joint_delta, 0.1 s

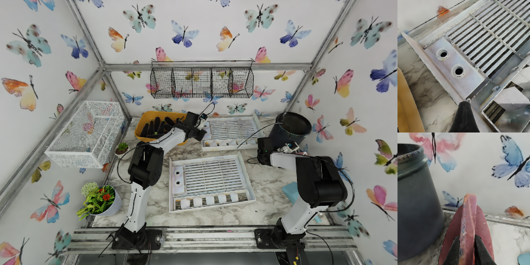R joints 3 104 51 -5 72 56, 353 -446 105, 20 -94 -26, -98 -21 1, 18. L joints -25 129 103 -21 9 8, 525 23 92, 54 -43 -73, -62 -79 0, 0. Camera -53 42 802, 63 0 -77, -1 -100 0

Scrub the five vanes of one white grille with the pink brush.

R498390513444473413482 L498511474535496495500
